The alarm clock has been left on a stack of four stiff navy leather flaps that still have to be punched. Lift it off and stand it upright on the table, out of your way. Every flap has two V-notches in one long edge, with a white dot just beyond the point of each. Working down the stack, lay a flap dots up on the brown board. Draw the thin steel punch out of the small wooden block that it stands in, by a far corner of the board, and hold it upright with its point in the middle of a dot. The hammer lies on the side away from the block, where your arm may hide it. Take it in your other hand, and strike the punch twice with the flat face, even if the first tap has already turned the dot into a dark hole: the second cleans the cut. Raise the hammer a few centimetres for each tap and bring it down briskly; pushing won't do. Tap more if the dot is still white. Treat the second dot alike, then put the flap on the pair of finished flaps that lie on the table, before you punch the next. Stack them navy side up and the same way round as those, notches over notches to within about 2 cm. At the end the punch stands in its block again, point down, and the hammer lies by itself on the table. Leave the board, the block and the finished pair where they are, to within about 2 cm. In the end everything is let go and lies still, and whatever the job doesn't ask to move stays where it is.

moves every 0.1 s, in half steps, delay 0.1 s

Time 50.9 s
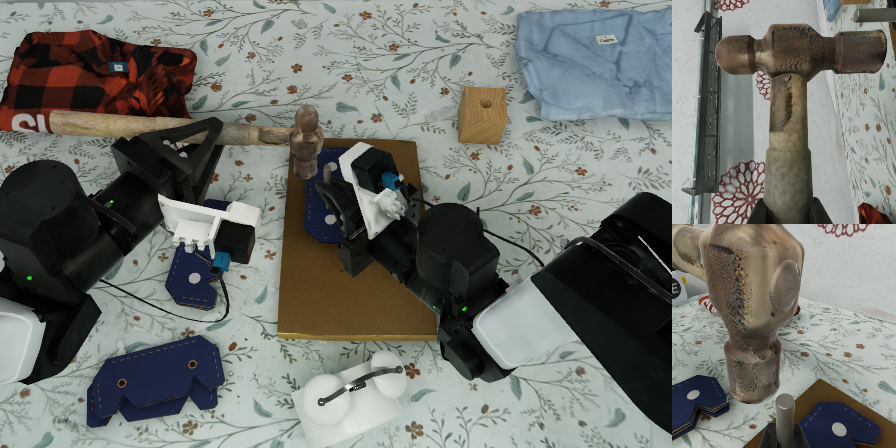C562 R496651345432511572573500568007 L472630347560506580492600499023

R504510493 L536428506534506485490
R498496492503496502494 L529416502536506481490
R496490491505496503494 L527410501534506480490
R493490487505494503494 L522410501533508482490
R492490489505494503494 L522410501531508481490
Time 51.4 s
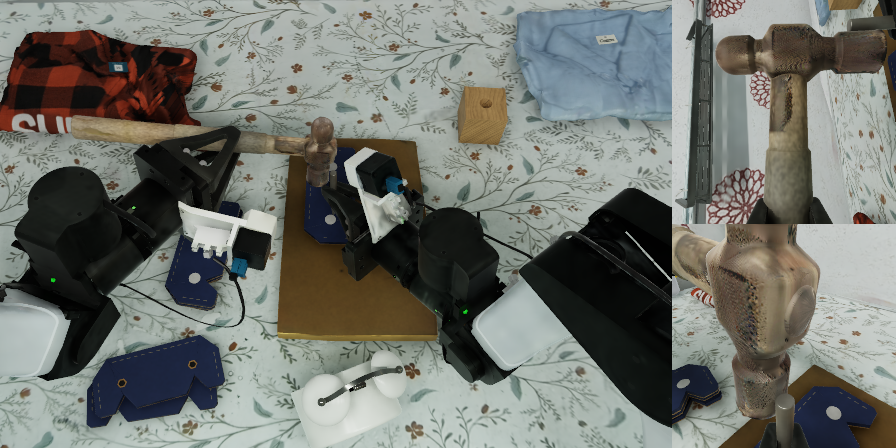C562 R497654345433513573574501567007 L474634347560506580490600500023

R492492489503494502494 L521412500531508481490
R493496492 L521412500531508481490
R492500493 L521414500530508483490
R494506494 L517420498528508483490
R494510494 L515428494525508484490
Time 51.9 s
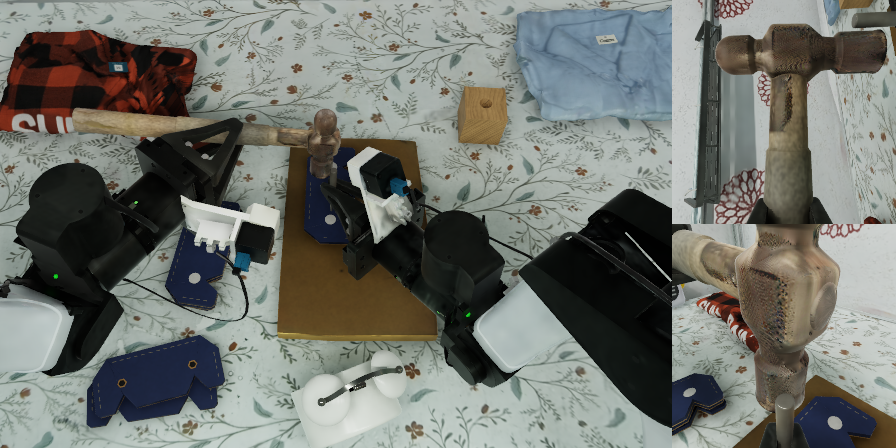C562 R497652345432509573573501568007 L475631348561502579492600503023

R497514496 L509440491522506485490
R511514509496506495494 L495458497515500490490
R517512514497508496494 L483476506510492494490
R517508514497508496494 L482490508505492498490
R512506511499506497494 L484496507503492499490
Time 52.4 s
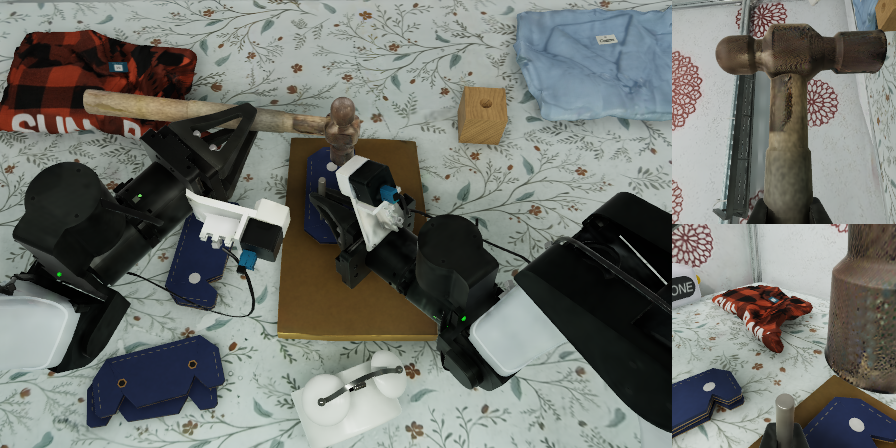C562 R494652342429510569570501572007 L480623346566491574499599513023

R510504508 L487502507500492500490
R506500506 L487506507497492501490
R504500505 L490508506497494501490
R503498504 L492508502
L496508500
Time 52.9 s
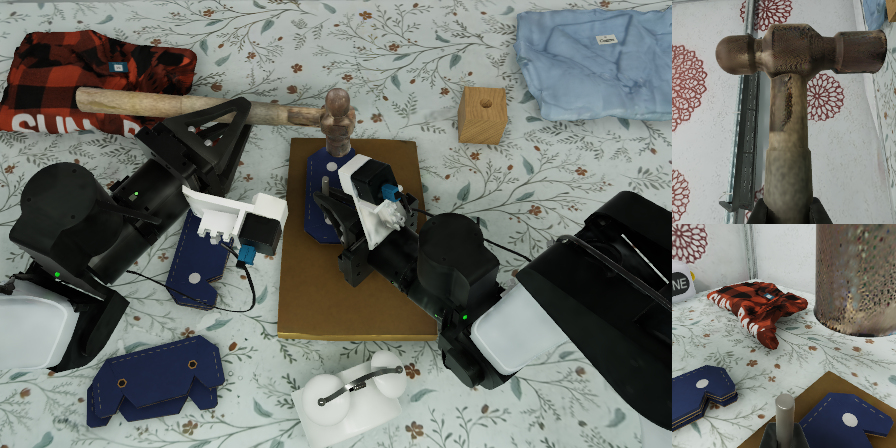C562 R495653343430511570571500571007 L478621347564489576500599515023

L499508497
L501508498
L502508497
L501506498
L501506498
L501504498
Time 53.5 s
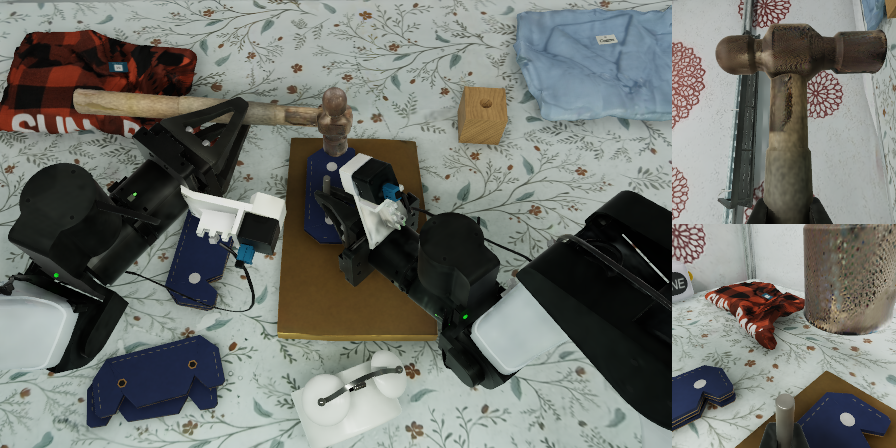C562 R496653343430511571571500570007 L478622347563489577499599514023

hold
R500500500 L502492492502500501490
R502502501 L502480485505500498490
R504504500 L503492483503500499490
R506508501 L504500484500500500490
R504508500 L504496489
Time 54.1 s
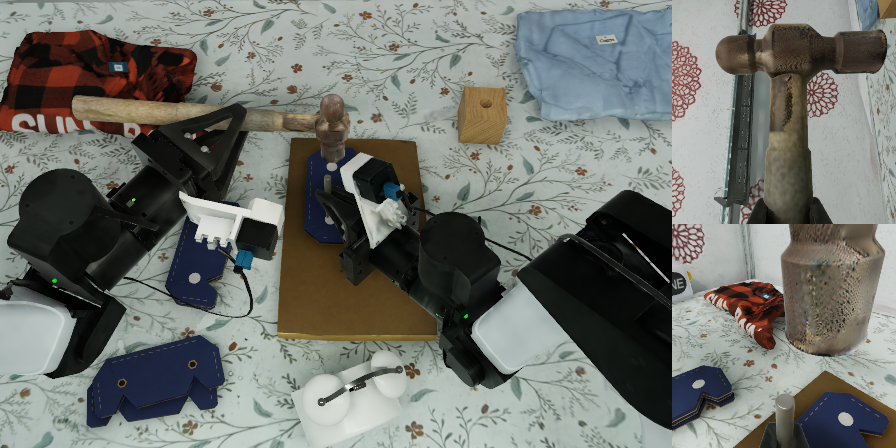C562 R496653344430511571571500570007 L477624346563491577499599512023

R501506498 L506488490
L506484494
R499498497 L506482494
R499498497 L506482494
R499498497 L506482494
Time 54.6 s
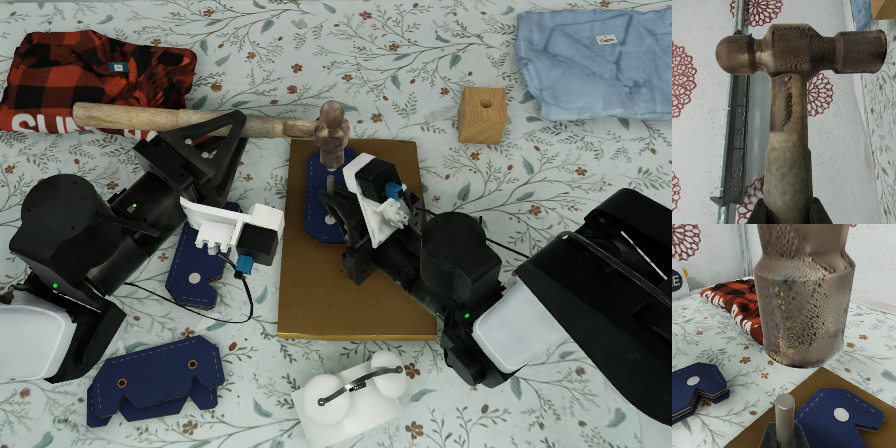C562 R497654344431512571572500569007 L477625346563492577498599511023

R499500497 L503482495
R499500497 L502484497
R500502496 L501488498
R500500496 L500494500
R499502497
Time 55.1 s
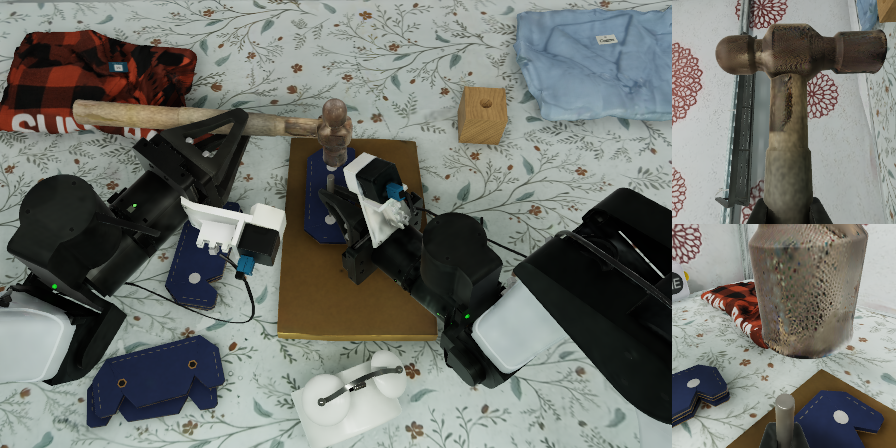C562 R497654344431511571572500570007 L478623345563491577499599513023

R499504497
hold
hold
R504538493488502493494 L503494499
R509574489478502486494 L504490497
R508570490478502486494 L504490497
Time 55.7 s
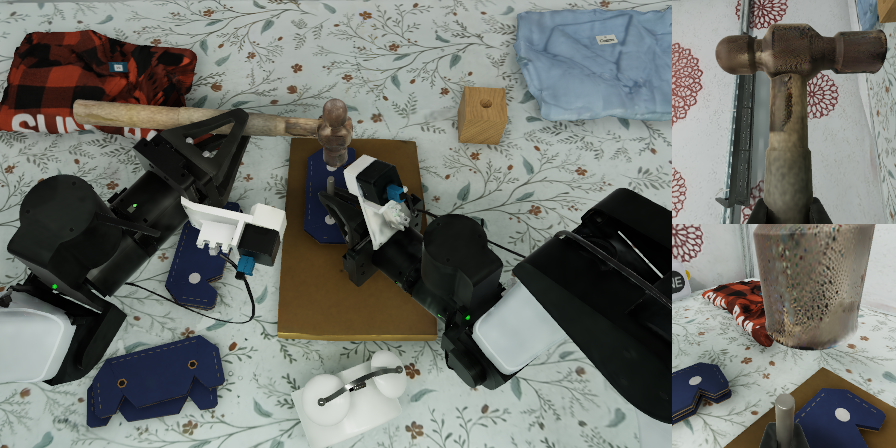C562 R497655344431511571571500570007 L478623345563491577499599513023

R508560493480502487494 L503494499
R508560493480502487494 L500594500471500516490
R508560493480502487494 L498688499441500527490
R507558495480502487494 L496674495446500527490
R507554495482502488494 L492636489456500521490
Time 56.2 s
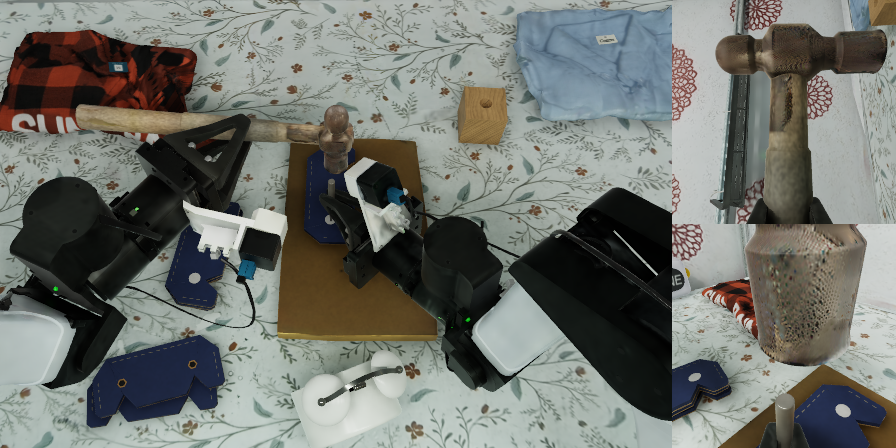C562 R497655343431511571571500570007 L478628345563497577496600507023

R507550495484502489494 L496484491503500499490
R507546495484502489494 L500394496532500488490
R506544497485502489494 L501384494536502488490
R505540496485502489494 L501386494537502486490
R505538496487502490494 L503540499490502506490
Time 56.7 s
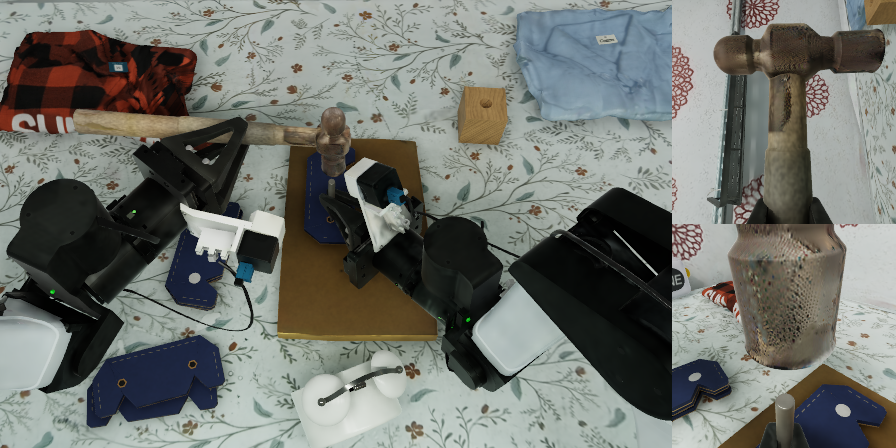C562 R497655343430511571571500570007 L477623344563492577499599512023

R505534496487502490494 L503696506441502527490
R505532498488502493494 L503698504441502529490
R505528498488502493494 L497660494450502525490
R504514500493502496494 L498502492498502503490
R503500499500502500494 L504414497526502494490
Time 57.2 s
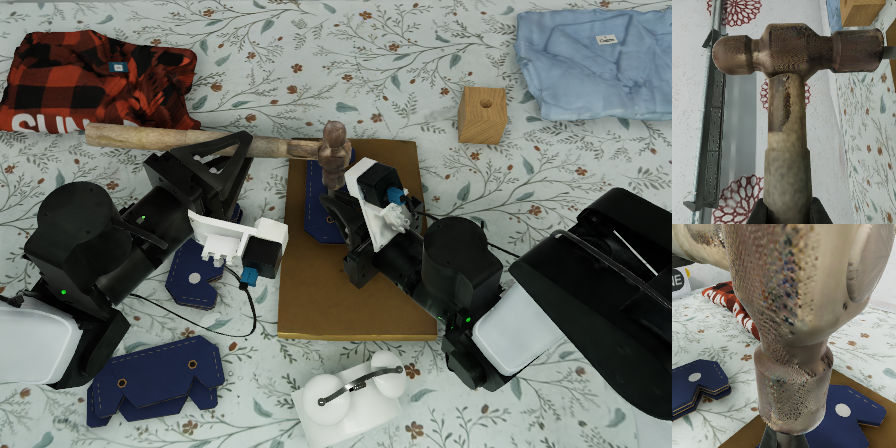C562 R497655343431511571571500570007 L478632345563501578496600503023

R502482501 L504396500528502491490
R502464501503500504494 L503390504528502491490
R502450501501500503494 L500404509521504491490
R503436499500500500494 L497424514514504496490
R495444534 L502476549502506501490
